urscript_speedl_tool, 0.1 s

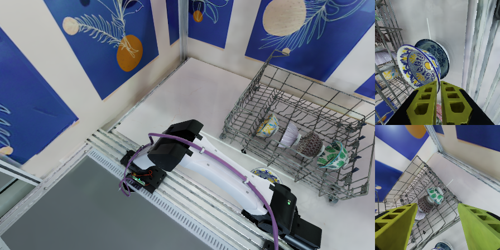R 550 415 161, 51 68 52, 25 46 -85, 70. L 228 600 129, 28 87 40, -56 48 -68, 3. Camera 708, 0 82 58, 100 0 0

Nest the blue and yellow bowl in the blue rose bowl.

speedl(in_tool([0.000, 0.000, 0.000, 0.00, 0.00, 0.00]), a=5) # right
rq_move(61) # right
speedl(in_tool([-0.013, 0.035, 0.059, 0.00, 0.00, 0.00]), a=5) # left
rq_move(255) # left
